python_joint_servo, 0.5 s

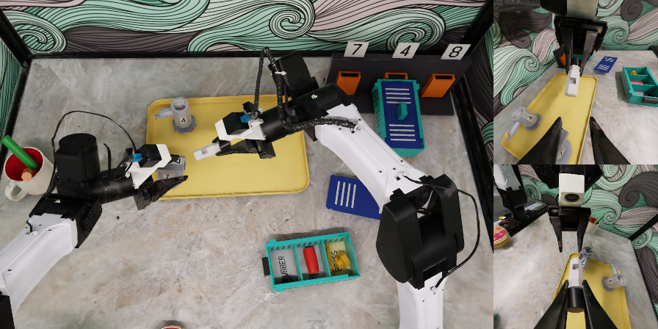R joints 26 124 106 -44 -61 -73, 373 47 199, -18 89 -43, 92 30 24, 20. L joints -6 84 41 9 53 37, 341 130 171, 41 -85 -33, -91 -38 -14, 42. Camera 3 2 901, 43 -1 -90, 0 -100 0
right.servo_j([0.460, 2.158, 1.851, -0.774, -1.068, -1.277])
right.gripper.move(0.020)
left.servo_j([-0.100, 1.467, 0.715, 0.164, 0.926, 0.639])
left.gripper.move(0.042)

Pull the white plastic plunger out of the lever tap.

right.servo_j([0.485, 2.213, 1.950, -0.924, -1.064, -1.345])
right.gripper.move(0.000)
left.servo_j([-0.103, 1.454, 0.727, 0.212, 0.971, 0.643])
